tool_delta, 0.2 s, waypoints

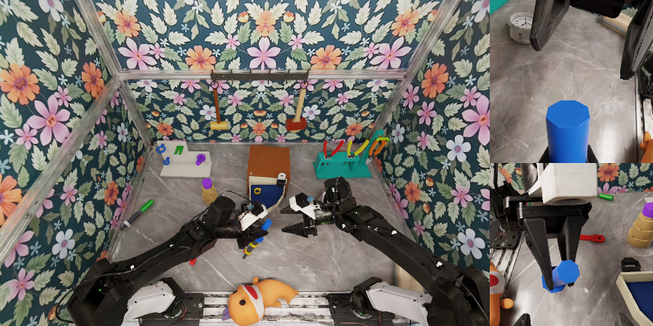R 125 682 325, -93 36 0, 2 4 100, 58. L 54 723 311, 88 46 16, 27 -18 -95, 20. Camera 889, 0 77 64, 100 1 0

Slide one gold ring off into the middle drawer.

R510498499501505496499 L559513476488530514480
